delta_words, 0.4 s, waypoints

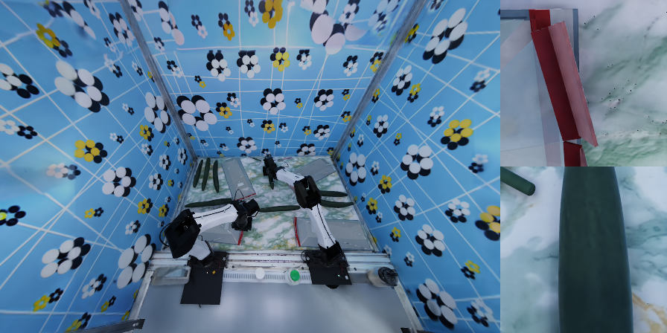R 104 880 714, -6 71 71, 100 1 7, 53. L -71 867 282, 2 100 1, 99 -2 -11, 23. Camera 915, -3 76 65, 100 4 0

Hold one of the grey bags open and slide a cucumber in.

R right 3 down 13 near 3 tipnear 1 ccw 1 close 9 L left 3 down 4 near 2 tipleft 1 close 9
